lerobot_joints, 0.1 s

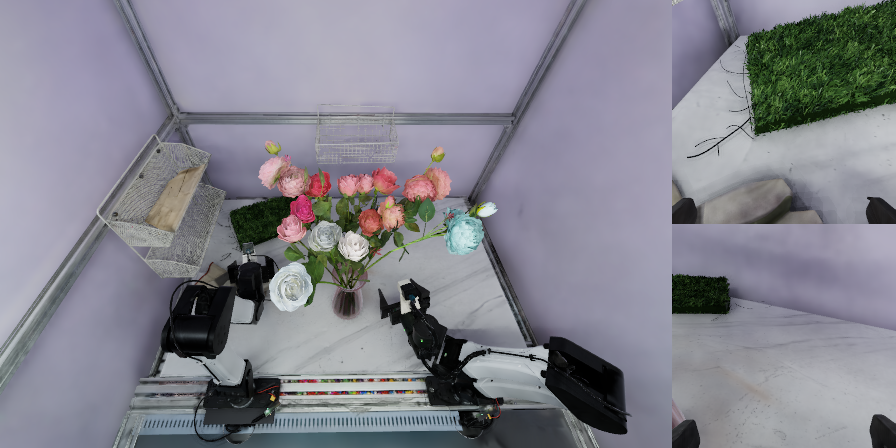R joints 58 62 6 45 44 1, 243 -131 142, 96 23 -14, 25 -96 11, 93. L joints -3 94 21 51 -20 0, 383 339 71, 88 29 -37, 26 -96 -14, 94. Camera -119 58 888, 63 -1 -78, -1 -100 1
{"right_j1.pos": 57.9, "right_j2.pos": 61.8, "right_j3.pos": 6.1, "right_j4.pos": 45.2, "right_j5.pos": 44.0, "right_j6.pos": 0.8, "right_grip.pos": 99, "left_j1.pos": -3.1, "left_j2.pos": 94.4, "left_j3.pos": 20.6, "left_j4.pos": 51.2, "left_j5.pos": -20.1, "left_j6.pos": 0.4, "left_grip.pos": 100}

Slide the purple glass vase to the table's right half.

{"right_j1.pos": 72.1, "right_j2.pos": 59.0, "right_j3.pos": 5.5, "right_j4.pos": 45.9, "right_j5.pos": 50.2, "right_j6.pos": -3.9, "right_grip.pos": 99, "left_j1.pos": -3.1, "left_j2.pos": 94.4, "left_j3.pos": 20.6, "left_j4.pos": 51.2, "left_j5.pos": -20.1, "left_j6.pos": 0.4, "left_grip.pos": 100}
